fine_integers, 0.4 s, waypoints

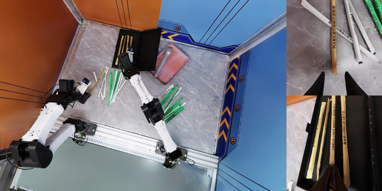R 517 143 32, 59 38 -71, 16 -92 -35, 6. L 218 325 52, 33 -9 -94, -28 -96 0, 39. Camera 164 -76 900, 16 4 -99, 25 -97 0
51675,14323,3179,-25909,-567,-9017,595,21829,32458,5235,30180,-4326,5386,3930

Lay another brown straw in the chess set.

51635,14335,2949,-26011,-598,-8945,384,21769,32488,5166,30191,-4445,5527,3972
